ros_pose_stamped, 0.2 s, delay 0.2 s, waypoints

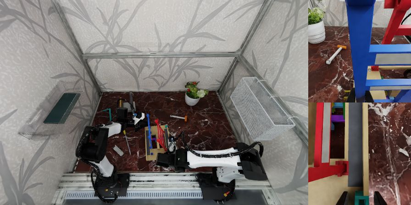R 123 -47 94, 49 4 -87, 8 -100 0, 32. L 312 96 142, 8 -97 -21, -100 -8 0, 10. Camera -119 46 888, 64 1 -77, 0 -100 -1
right_pose: {position: {x: 0.1229, y: -0.0471, z: 0.0940}, orientation: {x: -0.966, y: -0.041, z: -0.257, w: 0.011}}
right_gripper: {position: 0.0320}
left_pose: {position: {x: 0.3119, y: 0.0955, z: 0.1420}, orientation: {x: 0.572, y: -0.527, z: 0.462, w: 0.426}}
left_gripper: {position: 0.0096}

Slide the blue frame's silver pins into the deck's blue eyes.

right_pose: {position: {x: 0.1228, y: -0.0472, z: 0.0945}, orientation: {x: -0.966, y: -0.036, z: -0.254, w: 0.010}}
right_gripper: {position: 0.0234}
left_pose: {position: {x: 0.3120, y: 0.0957, z: 0.1421}, orientation: {x: 0.573, y: -0.528, z: 0.464, w: 0.421}}
left_gripper: {position: 0.0000}
